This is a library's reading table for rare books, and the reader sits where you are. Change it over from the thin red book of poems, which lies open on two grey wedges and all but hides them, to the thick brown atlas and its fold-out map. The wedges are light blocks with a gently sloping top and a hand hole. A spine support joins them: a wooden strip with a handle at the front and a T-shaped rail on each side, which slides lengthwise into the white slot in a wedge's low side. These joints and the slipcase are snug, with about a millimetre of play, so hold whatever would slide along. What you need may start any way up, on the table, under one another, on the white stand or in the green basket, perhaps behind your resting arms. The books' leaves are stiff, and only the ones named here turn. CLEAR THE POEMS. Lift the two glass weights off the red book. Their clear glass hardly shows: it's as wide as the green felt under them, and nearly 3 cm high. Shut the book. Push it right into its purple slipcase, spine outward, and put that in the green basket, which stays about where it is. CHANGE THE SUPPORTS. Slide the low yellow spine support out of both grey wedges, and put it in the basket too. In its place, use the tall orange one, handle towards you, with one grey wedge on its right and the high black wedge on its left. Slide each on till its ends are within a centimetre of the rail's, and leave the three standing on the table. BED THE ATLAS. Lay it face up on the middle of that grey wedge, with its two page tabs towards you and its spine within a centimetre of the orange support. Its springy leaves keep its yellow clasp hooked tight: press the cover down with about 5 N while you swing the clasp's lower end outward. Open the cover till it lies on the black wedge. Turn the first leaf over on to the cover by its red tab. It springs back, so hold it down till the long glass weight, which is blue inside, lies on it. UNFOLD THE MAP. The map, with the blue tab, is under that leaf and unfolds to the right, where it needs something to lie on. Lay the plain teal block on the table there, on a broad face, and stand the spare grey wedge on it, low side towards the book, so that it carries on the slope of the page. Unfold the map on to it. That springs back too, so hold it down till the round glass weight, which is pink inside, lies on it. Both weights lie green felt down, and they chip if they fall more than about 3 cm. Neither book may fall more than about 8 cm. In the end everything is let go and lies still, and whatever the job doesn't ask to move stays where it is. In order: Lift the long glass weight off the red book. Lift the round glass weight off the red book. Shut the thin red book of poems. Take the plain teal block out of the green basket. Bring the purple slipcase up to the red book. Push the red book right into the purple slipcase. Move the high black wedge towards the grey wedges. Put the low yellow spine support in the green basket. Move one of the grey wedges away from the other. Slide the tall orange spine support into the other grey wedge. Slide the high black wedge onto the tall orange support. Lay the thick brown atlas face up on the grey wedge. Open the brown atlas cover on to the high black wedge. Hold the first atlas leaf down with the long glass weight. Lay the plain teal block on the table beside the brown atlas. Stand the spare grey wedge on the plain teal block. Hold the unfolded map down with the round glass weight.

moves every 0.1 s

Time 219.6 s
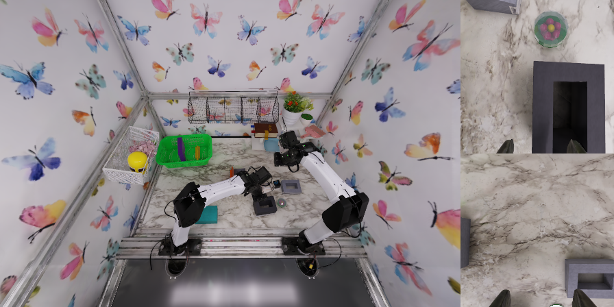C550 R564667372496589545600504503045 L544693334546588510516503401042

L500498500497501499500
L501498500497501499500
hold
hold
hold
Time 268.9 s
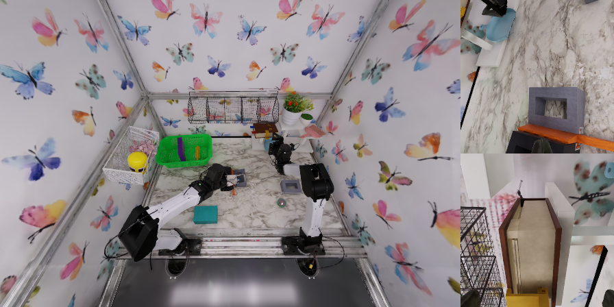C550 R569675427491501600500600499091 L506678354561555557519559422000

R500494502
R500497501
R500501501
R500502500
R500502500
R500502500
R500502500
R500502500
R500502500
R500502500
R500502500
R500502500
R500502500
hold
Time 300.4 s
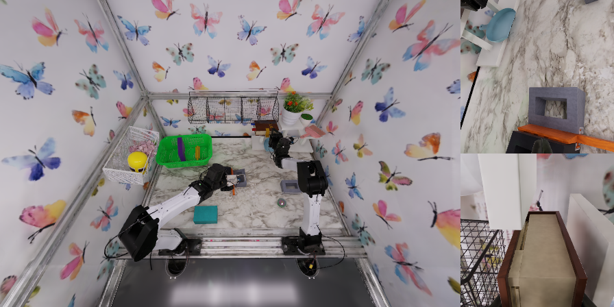C550 R570669437494494600500600506045 L506678354561555557519559422000

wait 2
R500503487
R500505474498501499490
R499505462496500499490
R496504458496499499490
R491504457496496499490
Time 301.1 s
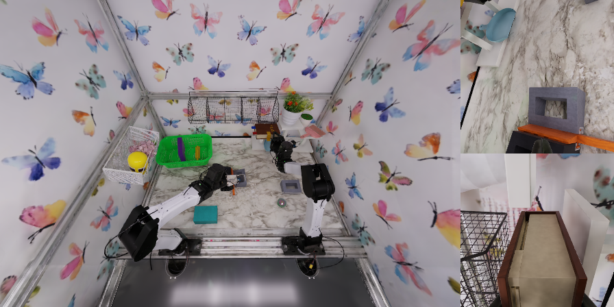C550 R570668428494497600501600503045 L506678354561555557519559422000

R487508456495494499490
R480515451493487498490
R474520448492481497490
R467523447491471496490
R462524448490463496490
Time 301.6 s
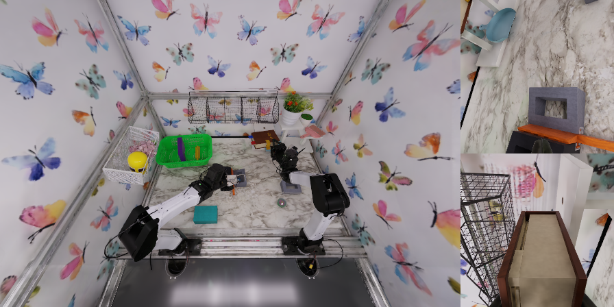C550 R563666408475501597501600499045 L506678354561555557519559422000

R463524455490459495490
R467525460490458494490
R471531462489458494490
R471535460488458494490
R469536460487457494490
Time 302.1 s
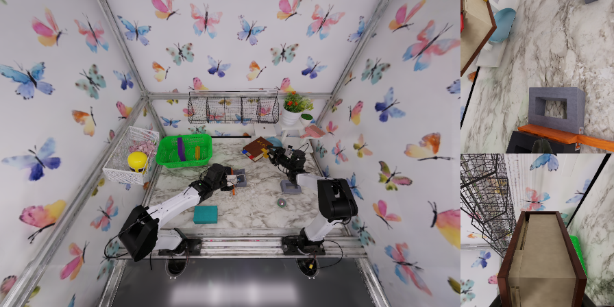C550 R554668396434508575507600496045 L506678354561555557519559422000

R468534461487457495490
R467535464487458496490
R468544466484459496490
R471552468482463496490
R473552469481467496490
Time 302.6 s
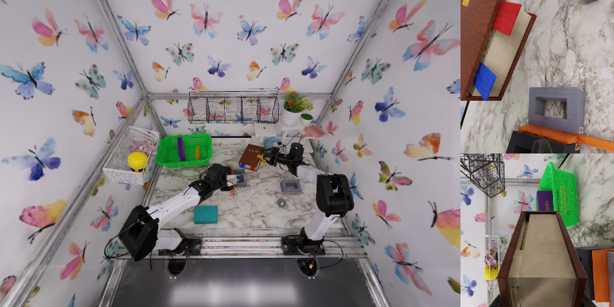C550 R545669390410514542514599498045 L506678354561555557519559422000

R476548473485472497490
R475544475488475497490
R477546479489478499490
R479548481489481499490
R481550483488483500490
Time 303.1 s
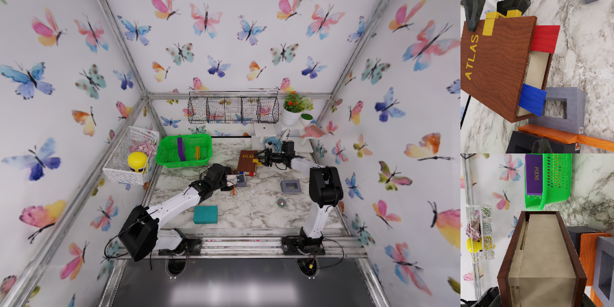C550 R537677389404520520521598503045 L506678354561555557519559422000

R482549483488485501490
R484544482488486501490
R486541482488488502490
R488537481487489502490
R489537481487489503490
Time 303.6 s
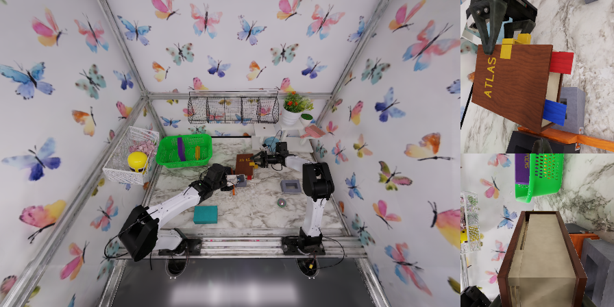C550 R532686390403522511523597508045 L506678354561555557519559422000

R489538481486489503490
R489538480486490503490
R491534479485491503490
R493528478485492503490
R495523479485493503490
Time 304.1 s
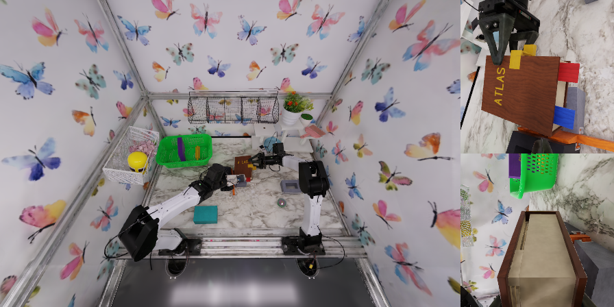C550 R530691390403523507524597510045 L506678354561555557519559422000

R496521479485494503490
R496522478484494503490
R496522478484494503490
R497521479485495503490
R498516483487496502490
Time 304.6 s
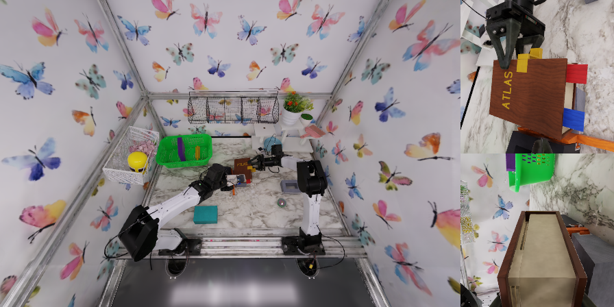C550 R529694388402522503522597506045 L506678354561555557519559422000

R500509487491497501490
R501504491494498501490
R501502495496499500490
R501501498
hold
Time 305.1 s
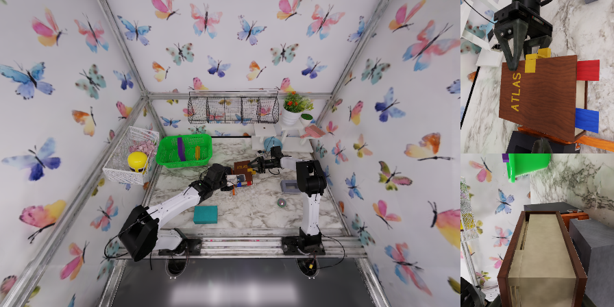C550 R529696385402520498520598499045 L506678354561555557519559422000

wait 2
R500500502
R500500502
R500499502
R500499502
R500499502
R500499502
R500499502
R500499502
R500499502
R500499502
R498501502500499501490
R495503502499497502490
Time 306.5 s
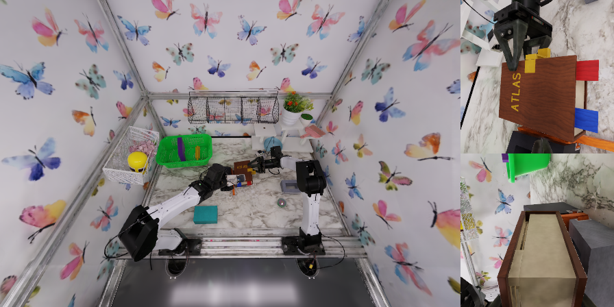C550 R529696386402520498520598499045 L506678354561555557519559422000

R493506503499495502490
R491508501500494503490
R491507498501494503490
R492506496502495503490
R494503496502496503490
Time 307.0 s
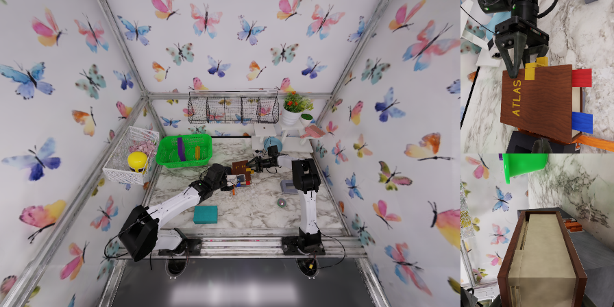C550 R526700388402519494519598502045 L506678354561555557519559422000

R496503496501497502490
R497503495501498502490
R497504494
R497504494499498502490
R497507493497498501490
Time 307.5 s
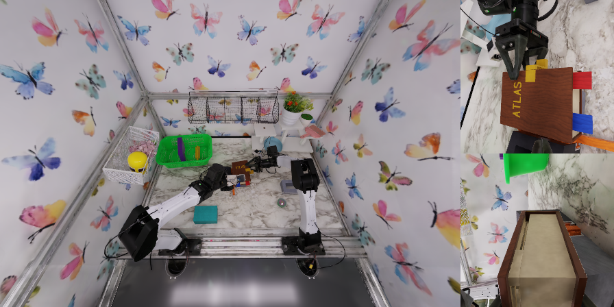C550 R526701389402519494519598504045 L506678354561555557519559422000

R498507492496498501490
R498505492497498501490
R498503493
R498503493
R498503493
R498503493
R498503494
